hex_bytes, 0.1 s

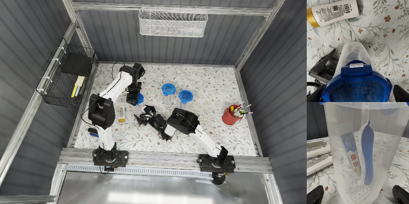R -93 970 496, -71 7 70, 70 -1 72, 95. L -119 850 529, 1 100 3, 12 -3 99, 95. Camera 1001, -1 86 50, 100 1 0

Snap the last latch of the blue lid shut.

83C7FF75D7FA7BB7FB01282678277277F7D67FD000
